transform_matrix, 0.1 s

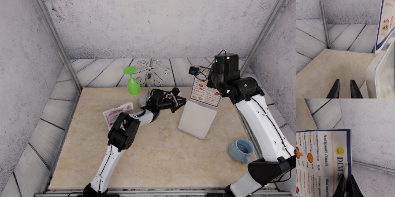R 433 -225 438, 89 -18 -41, 39 -17 91, 8. L 484 -147 173, 22 -97 -4, -97 -22 -1, 16. Camera -131 73 903, 66 -1 -75, -1 -100 0
right matrix: 0.230 0.388 0.893 0.433 0.970 -0.169 -0.177 -0.225 0.082 0.906 -0.415 0.438; gripper: 0.008
left matrix: 0.004 -0.975 0.224 0.484 -0.042 -0.224 -0.974 -0.147 0.999 -0.006 -0.041 0.173; gripper: 0.016

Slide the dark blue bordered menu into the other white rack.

right matrix: 0.231 0.384 0.894 0.430 0.969 -0.172 -0.176 -0.227 0.087 0.907 -0.412 0.440; gripper: 0.000
left matrix: 0.033 -0.976 0.214 0.486 -0.050 -0.215 -0.975 -0.144 0.998 0.021 -0.056 0.160; gripper: 0.015
